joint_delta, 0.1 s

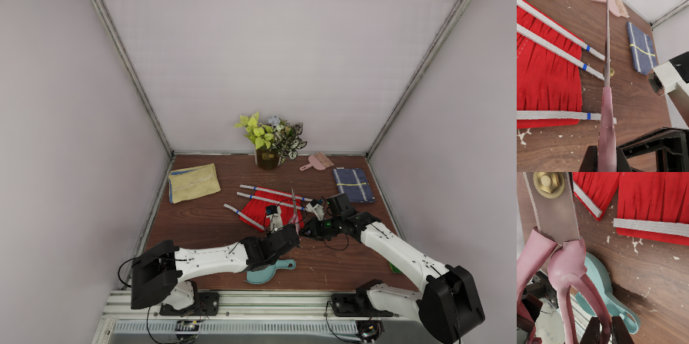R joints 22 72 45 -36 -37 31, 218 -103 134, 10 70 -71, 6 -72 -70, 7. L joints -70 86 52 -3 -29 -68, 224 -58 173, 70 -49 -52, -6 -76 64, 9. Camera -98 64 895, 63 0 -78, 0 -100 0

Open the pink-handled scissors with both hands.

R486507476523484411493 L534476520429586507491
